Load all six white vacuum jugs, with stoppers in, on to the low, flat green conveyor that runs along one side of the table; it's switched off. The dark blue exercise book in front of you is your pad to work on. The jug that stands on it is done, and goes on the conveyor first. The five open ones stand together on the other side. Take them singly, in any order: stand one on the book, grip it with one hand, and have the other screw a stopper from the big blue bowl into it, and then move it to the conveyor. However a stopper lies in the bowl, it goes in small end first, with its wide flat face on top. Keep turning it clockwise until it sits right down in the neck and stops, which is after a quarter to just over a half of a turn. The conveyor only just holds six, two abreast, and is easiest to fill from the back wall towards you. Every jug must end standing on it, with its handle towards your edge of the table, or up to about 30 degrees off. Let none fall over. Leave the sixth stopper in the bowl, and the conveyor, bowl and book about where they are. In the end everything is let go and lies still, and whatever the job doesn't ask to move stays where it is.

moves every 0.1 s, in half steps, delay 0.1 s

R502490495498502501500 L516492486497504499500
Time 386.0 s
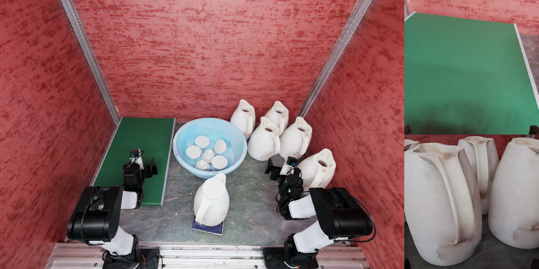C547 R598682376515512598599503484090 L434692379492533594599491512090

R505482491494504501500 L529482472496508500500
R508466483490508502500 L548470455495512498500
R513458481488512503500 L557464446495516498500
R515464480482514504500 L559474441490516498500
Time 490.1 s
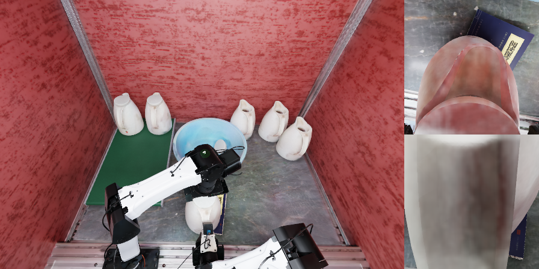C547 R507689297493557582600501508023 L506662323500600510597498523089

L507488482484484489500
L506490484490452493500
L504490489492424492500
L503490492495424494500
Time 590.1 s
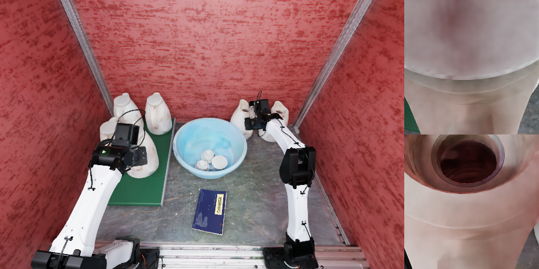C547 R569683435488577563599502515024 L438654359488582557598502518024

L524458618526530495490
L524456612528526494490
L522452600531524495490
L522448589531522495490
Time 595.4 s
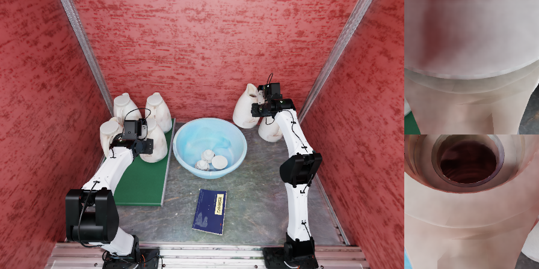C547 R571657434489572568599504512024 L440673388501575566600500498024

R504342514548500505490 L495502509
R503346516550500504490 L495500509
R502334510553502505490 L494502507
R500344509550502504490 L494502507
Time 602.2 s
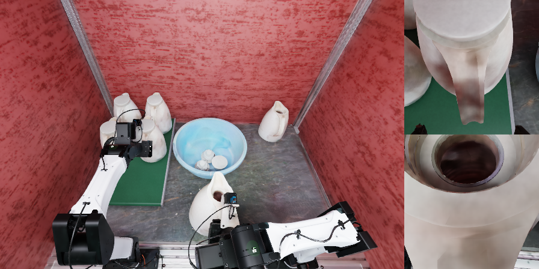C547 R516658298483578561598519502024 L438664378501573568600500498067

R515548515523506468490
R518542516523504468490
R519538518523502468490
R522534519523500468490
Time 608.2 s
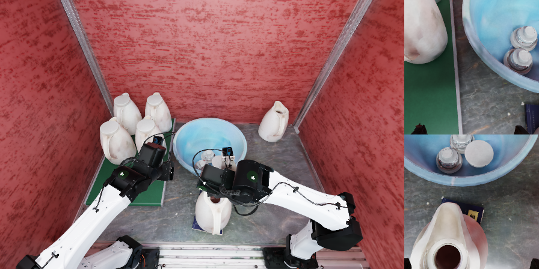C547 R524648331500584554599494508089 L468657348512572569599495488067

R453546558468468506500 L528508435495488498500
R453546558468470508500 L531508436495488498500
R457550561472470510500 L529504437497488497500
R457554561473468512500 L528500439498488496500
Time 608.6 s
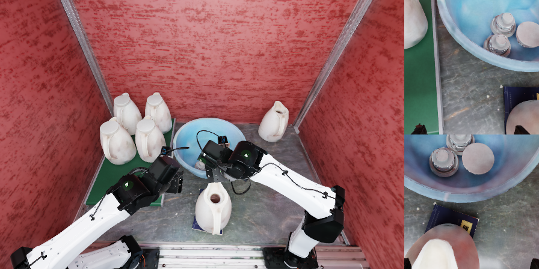C547 R524652344502588547598490515089 L477657336516573567599492485067

R460556557473468512500 L527494442502488495500
R462562558473468514500 L528488444504488494500
R462566558475468513500 L528484446506486493500
R464564557477468517500 L530482449506486493500
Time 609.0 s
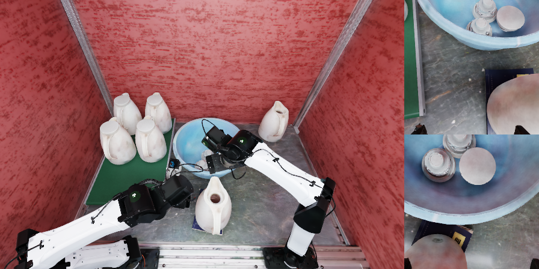C547 R526660356501592539596488524089 L486658324521572566598489481067

R466568557477468517500 L533484450508486494500
R469572558477466517500 L533486450508486494500
R471572557478468519500 L532486453510488493500
R473574558479468518500 L532488453512488492500
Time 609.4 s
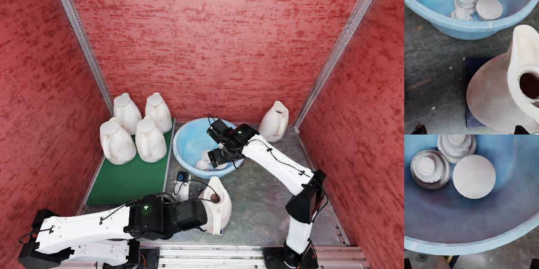C547 R529668366501595532594488533089 L494658313525571566597485478067

R473570558480468520500 L532490453512488492500
R472568556483468521500 L534492454512488492500
R464548538486472524500 L518490477511486495500
R461544530489476525500 L507490490511486495500
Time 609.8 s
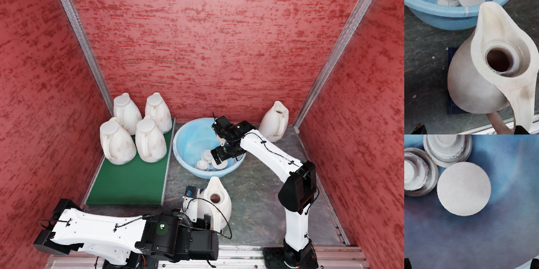C547 R532678375500597525590489541089 L502659303528569566596483477067

R459540525489478525500 L501488497512488497500
R462544528488480523500 L504488498511492500500
R466546526488484523500 L507490497511494500500
R466540522488486523500 L504490498512494501500
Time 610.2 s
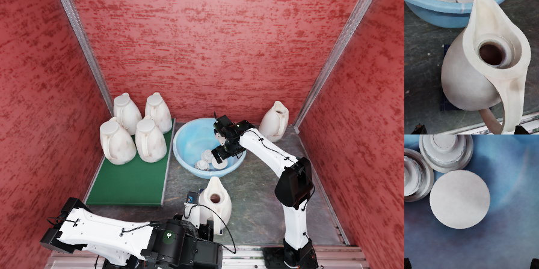C547 R533683379499597523588490547089 L503659301528568568596480480067

R463532516488486523500 L502488499510494502500
R460526513491488524500 L501488502510494502500
R460526509491488524500 L497486508510494502500
R462530504490490522500 L495488509510496502500
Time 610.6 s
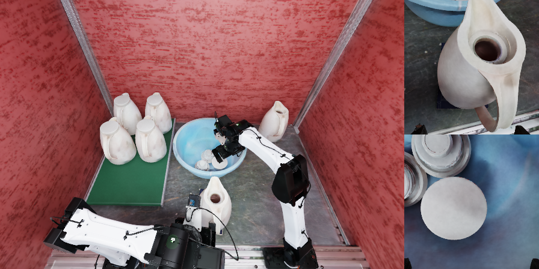C547 R533685382498598521587491549089 L504659300528567568596479481067

R460532504488492523500 L495488509511496504500
R463538505487492521500 L495488509511496504500
R462532504487492521500 L495488509509498505500
R464524503490494522500 L495490509509498505500
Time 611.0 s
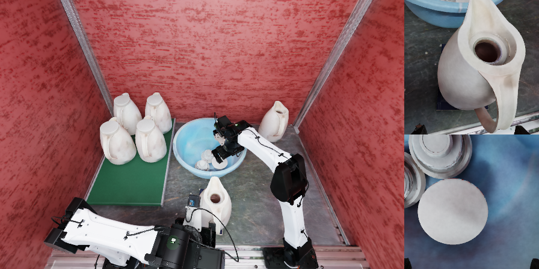C547 R533688382499598519586491550089 L504659300528566570596480481067

R462516499493494523500 L496492506506498504500
R462512499493494523500 L497496503
R462514499493494523500
R462514499493494523500
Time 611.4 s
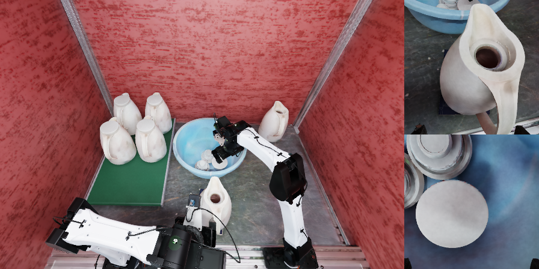C547 R533689383498598520586491551089 L504658301526564572596481481067

R466514498492494521500
R471514493490496517500
R478514490490496513500
R484508489491496510500
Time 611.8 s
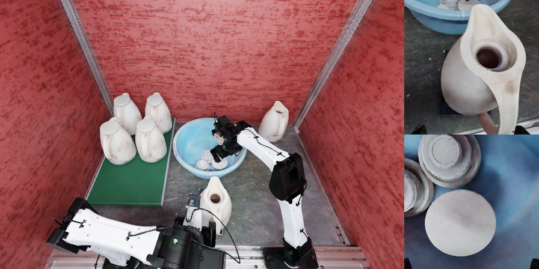C547 R530690384492598518586498552089 L504658301526564572597482481067

R490502491494498507500
R497502493
R500502496
R503502497
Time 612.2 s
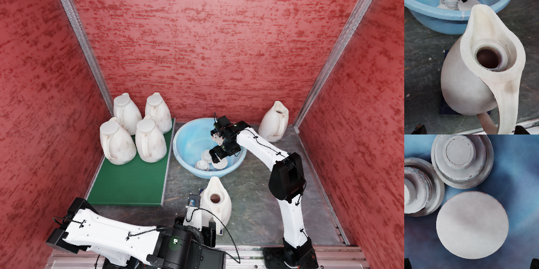C547 R528690383488598516585502553089 L504658301526564572597482481067

R504502498
R504502498
R504500498
R504500498
R504500498
R504500498
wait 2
R503508501 L511508486499502498500
R501516502497500497500 L523514472501502497500
R499528507 L538528457505500498500
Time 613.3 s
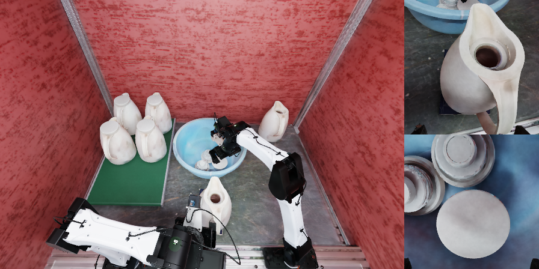C547 R529691382488598515585502553089 L505659299527564572596482480067

R496538511496500495500 L546538451507498497500
R495538513496500495500 L545538454508496494500
R493534514497500497500 L540538467509494490500
R492522517 L534530478508492488500
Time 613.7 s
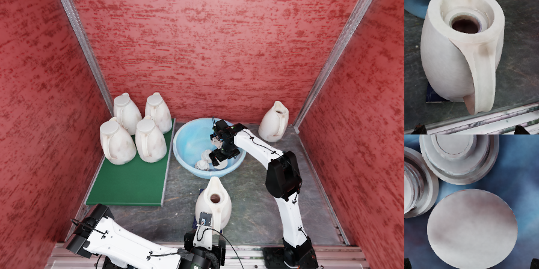C547 R529699382492599509585502552089 L512666290527563573596484478067

R490510517502500499500 L527528488509494490500
R491502519 L525526491508494492500
R491502519 L519522494508496492500
R495502513 L513514499506496495500
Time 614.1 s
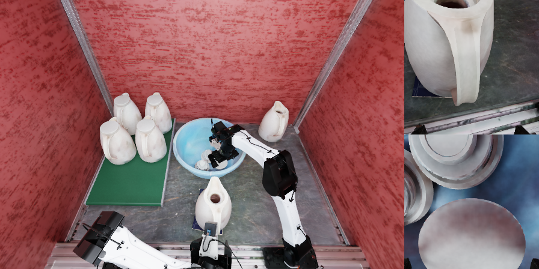C547 R529702383493599508585502552089 L516671287527561575596481480067

R493502514503500501500 L509512500505498496500
R493506514 L508514503505498498500
R493510514502500499500 L508516503506498499500
R493510514 L508520503507498501500
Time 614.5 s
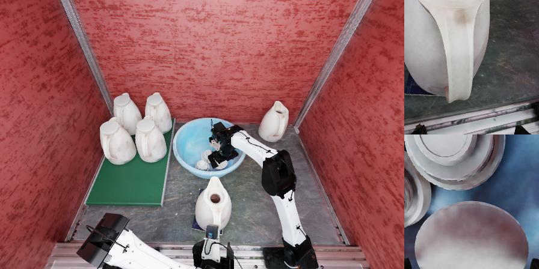C547 R529703383493600506585502552089 L518672287528560575596479481067

R491504515 L503518503507498501500
R491500515 L502512504
R492500517504500500500 L498506505
R492498517 L496504506
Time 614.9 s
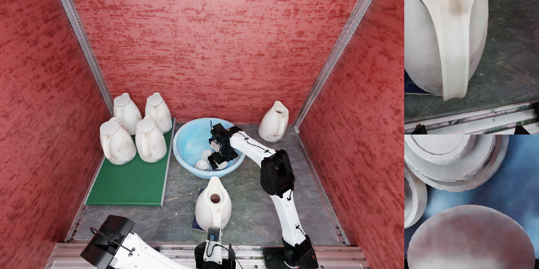C547 R529705383494600505585502552089 L519674286528559576596479481067

R491498515 L496504506
R494494511 L496506506
R494492511 L496506506
R494492511 L495506504
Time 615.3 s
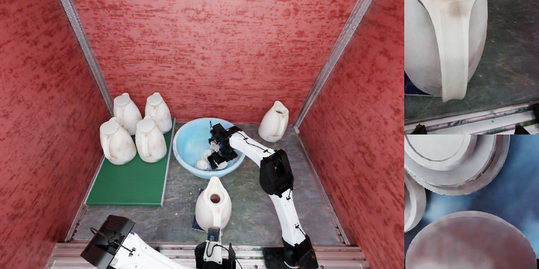C547 R528706383494600505585502552089 L519674287528558577596479481067

R494492511 L495506502
R496494511 L496504502
R498498505
hold
